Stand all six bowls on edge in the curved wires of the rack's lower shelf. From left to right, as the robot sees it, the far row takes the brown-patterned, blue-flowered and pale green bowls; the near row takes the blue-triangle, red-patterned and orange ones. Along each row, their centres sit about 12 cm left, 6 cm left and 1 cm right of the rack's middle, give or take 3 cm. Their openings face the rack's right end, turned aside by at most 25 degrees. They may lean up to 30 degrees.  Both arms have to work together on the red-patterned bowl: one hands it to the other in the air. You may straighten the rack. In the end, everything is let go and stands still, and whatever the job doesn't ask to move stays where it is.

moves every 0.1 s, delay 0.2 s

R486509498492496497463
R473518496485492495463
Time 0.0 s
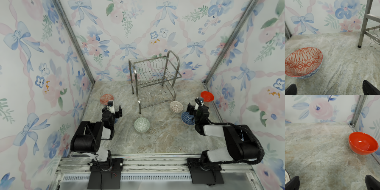C552 R603691377524531592597489478093 L445694374497521598600503503092

R455518496479486492480
R445512497479483491500
R441506497479482491500
R441506494479482490500
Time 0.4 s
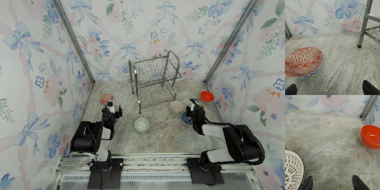C552 R593696376516542589598483491056 L445694374497521598600503503092

R446507492480484490500
R451507492481485490500
R459511492482488491500
R464512492484489491500
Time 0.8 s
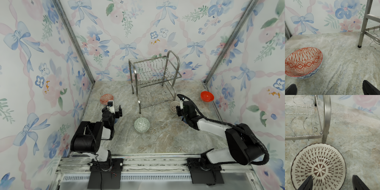C552 R572695376500556583596477515056 L445694374497521598600503503092

R470509494488491493500
R473505496491492495500
R483503498494495496500
R490501500496497498500
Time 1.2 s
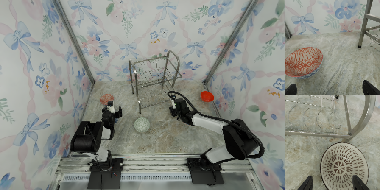C552 R560697375495566575592473529056 L445694374497521598600503503092

R495501500498498498500
R496501500
R496500501
R496500502
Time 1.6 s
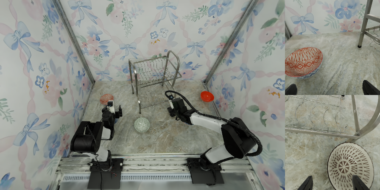C552 R558697374495568573591473532056 L445694374497521598600503503092

R496499502
R497498502
R498499500
hold
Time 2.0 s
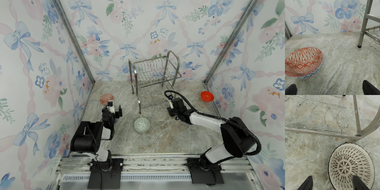C552 R557697374495569572590472533056 L445694374497521598600503503092

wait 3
R498508510501500501500
R495515519503500502500
R496524525503500502500
R497526526503500503500
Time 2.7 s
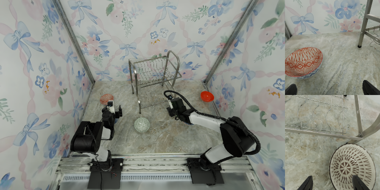C552 R556699375494569572590472534056 L445694374497521598600503503092

R502520525504501503500
R503515523504501503500
R503509519504501502500
R503506515504501502500
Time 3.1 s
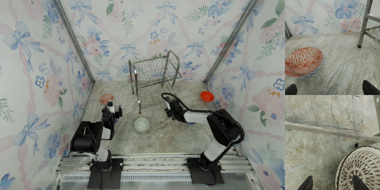C552 R556711379495572570589472536056 L445694374497521598600503503092

R503500511504501502500
R503497509503501502500
R503496507503502502500
R504497506502502501500
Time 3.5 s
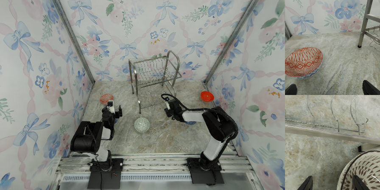C552 R556714382494571570589472536056 L445694374497521598600503503092

R504497506502502501460
R504497506502502501460
R504498505502502501463
R502499503501501501483
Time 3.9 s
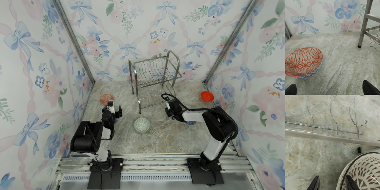C552 R556713383494570571589472535027 L445694374497521598600503503092

R501501501501500500488
R501501500500500500488
R501501500500500500488
R504490491498500499490
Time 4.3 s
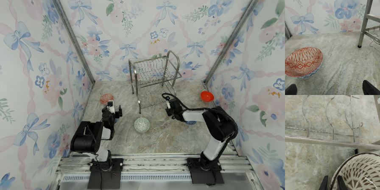C552 R556713384494569572590472534013 L445694374497521598600503503092

R506479482497501499490
R505463479499501502490
R502448481503502506490
R496433484508503515490
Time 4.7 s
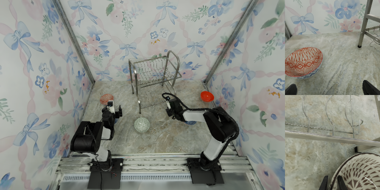C552 R557712382495571570590472535013 L445694374497521598600503503092

R490428484509503521490
R481430486509503529490
R474434490509502535490
R468445496508501539490
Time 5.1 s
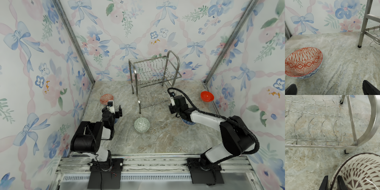C552 R557693379488564576594483529013 L445694374497521598600503503092

R465451501507501542490
R463454505507500543490
R463455507507500544490
R466460507507499541490
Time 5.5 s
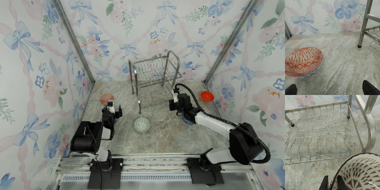C552 R550681378471554579596514525013 L445694374497521598600503503092

R469467506505499537490
R474478504503498529490
R479483503503498523490
R484483500504498516490
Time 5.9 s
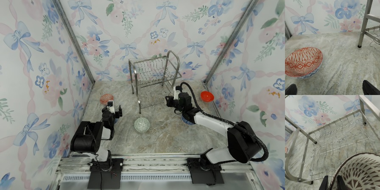C552 R543675381457540581586546523013 L445694374497521598600503503092

R488482499505498511490
R491481498505498508490
R492482497506498506490
R492484497505498505490
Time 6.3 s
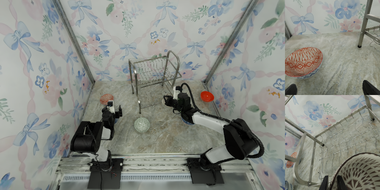C552 R540675382453536580580556521013 L445694374497521598600503503092

R493484497505498504490
R494486497505498503490
R496488498504499503490
R498491498503500502490
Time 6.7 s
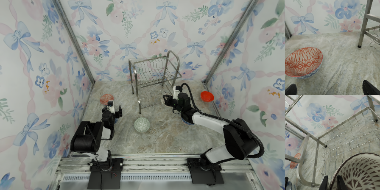C552 R539673382451533581578558523013 L445694374497521598600503503092

R500492499
R501494499
R502495500
R502498500
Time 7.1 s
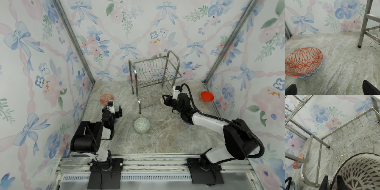C552 R538672382450531581577559525013 L445694374497521598600503503092

hold
hold
hold
hold
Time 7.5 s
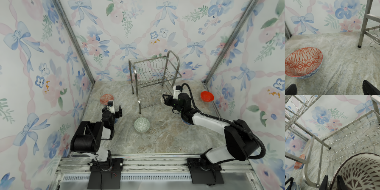C552 R538670381450530581576559526013 L445694374497521598600503503092

hold
R490491506501498513490
R479481513502495527490
R471481520502493535490
R468488524500491537490
R468491526499490534490
R470484528500490532490
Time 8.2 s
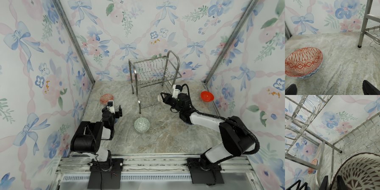C552 R533669384443518580562574528013 L445694374497521598600503503092

R470483532500489531490
R469489534499487530490
R467501543495484528490
R465512549491480526490
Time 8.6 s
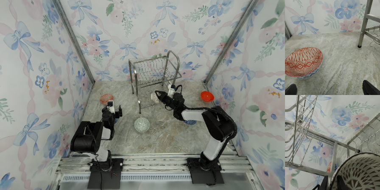C552 R523671392433504574535589527013 L445694374497521598600503503092

R465513555488479523490
R465512555487478520490
R465510547486480515490
R464514540484481511490
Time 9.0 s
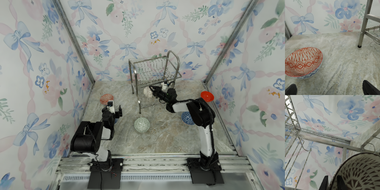C552 R512674409423491563508597523013 L445694374497521598600503503092

R466520529482483506490
R468526523481486503490
R476531515480489499490
R483532512481491498490
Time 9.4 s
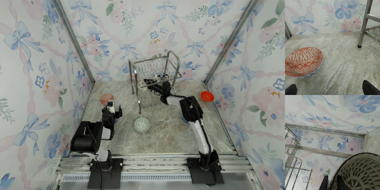C552 R501671422415483550490598517013 L445694374497521598600503503092

R488532507481493497490
R490531506482494497490
R493530505484495497490
R493527506486495498490
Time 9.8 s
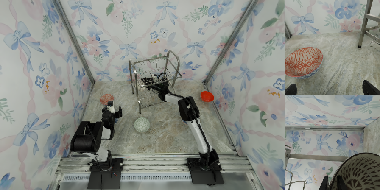C552 R497674426411488545489599503013 L445694374497521598600503503092

R495528505490496498490
R497528505493498498490
R499530504494499498490
R499530504495499498490
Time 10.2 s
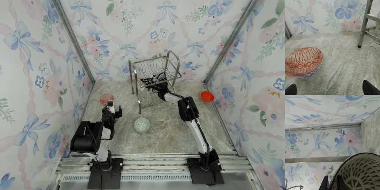C552 R495676426410492542489599495013 L445694374497521598600503503092

R499529504496499497490
R499528503497500496490
R499525503500500495490
R500522502502501493490
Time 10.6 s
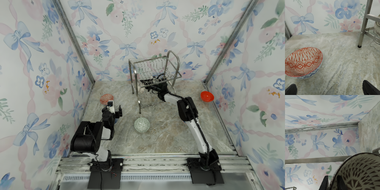C552 R495680426410494542490599493013 L445694374497521598600503503092

R500523502503501491490
R499523501503501490490
R499522500504501489490
R499520499504502489490
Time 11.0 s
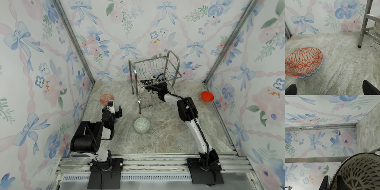C552 R495681426409495542494600498013 L445694374497521598600503503092

R499516498505502489490
R498510498506502489490
R498500498504502492490
R499498499501502494490
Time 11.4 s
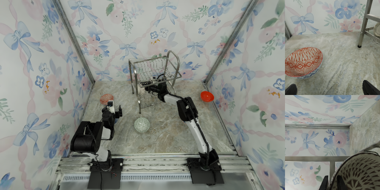C552 R495685426410500543502600503013 L445694374497521598600503503092

R501498501499501496490
R500498501499501497490
R500498500
R500498500
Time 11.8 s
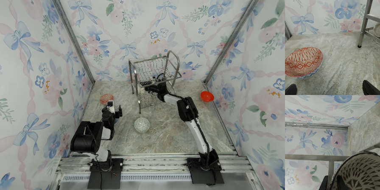C552 R495685425410502543505600507013 L445694374497521598600503503092

R500498500
R500498500
R500498500
R500498500
R500498499
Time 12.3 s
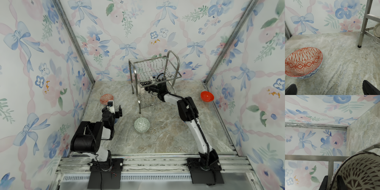C552 R495685426410504544507600506013 L445694374497521598600503503092

R499498499
R499498499
R499498499
R499498499
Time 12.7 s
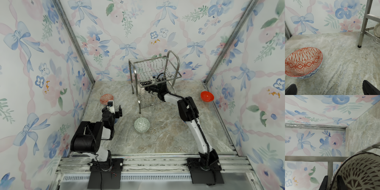C552 R495685426411505544508600505013 L445694374497521598600503503092

R499498499
R499498500
R500498500
R500498500
R500498500
R500498500
hold
R500498500
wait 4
R500498500500500500540 L499516493487506497463
R500498500500500500540 L497532486474512493463
R500496499501500500534 L492530482470513491480
R499500499501499500505 L493526480469514490500
R504510494502498499500 L496525473468515489500
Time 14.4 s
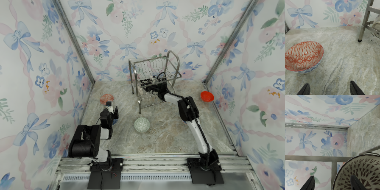C552 R495682426411503545507599507052 L442696373500531595600501500056

R509517489503496498500 L496523468467516489500
R516522482504495496500 L495517463468516488500
R522523478506494495500 L496512460468517487500
R525521473507494492500 L496507458470516487500
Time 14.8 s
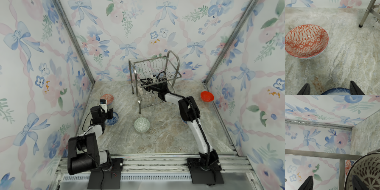C552 R495679423409499542505599512055 L435698369511553584599491493056

R528517472508495491500 L497503458472516487500
R526512467509494489500 L495503466477513489500
R521508463510493487500 L493502474482510491500
R516507453511492484500 L500502481489508493500
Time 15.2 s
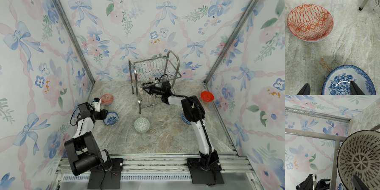C552 R501682413407502536509598518055 L427696362522570568597480488056

R513508447510491482500 L506502486493506494500
R510518443510490480500 L510503489496505495500
R508528443510490479500 L508501493497504495500
R503542439511489477500 L506500496499503496500
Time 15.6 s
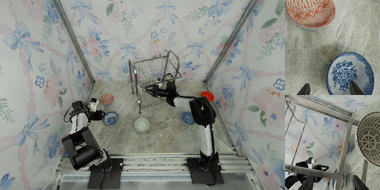C552 R507674398405507530518592534055 L424696358528576559596475486056

R502551437512488475500 L505499497499503496500
R501541437518486474500 L504499498500502497500
R502532440521487474500 L502499499
R504527444523487473500
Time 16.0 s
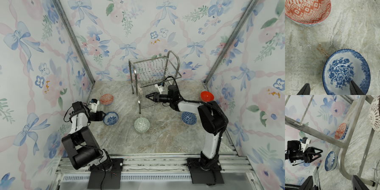C552 R507676379404519522528581551055 L426697356531576557595472484056

R506528446523488473500
R507530448522488472500
R509533448521489471500
R510533449521488470500
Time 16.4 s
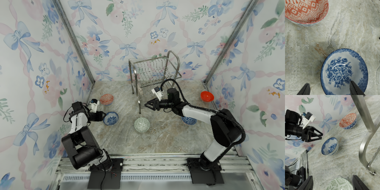C552 R506671361406530516531556577055 L426697356533576556594471483056

R512533449521488469500
R515532451521488469500
R517534451522489468500
R518533452522489468500
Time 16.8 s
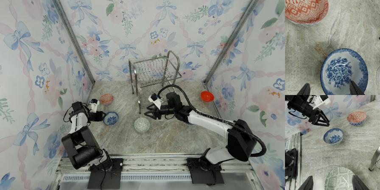C552 R505666344410541515527524593055 L426697356533576556594471483056

R519533453522489469500
R519532459520490470500
R519530464518491472500
R516528471514492476500
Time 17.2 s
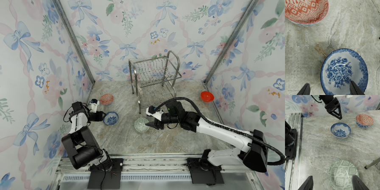C552 R506662327415551517515492599055 L426697356533576556594471483056

R512523476511493480500
R509522488506496484500
R507521497503499487500
R507522503500501489500
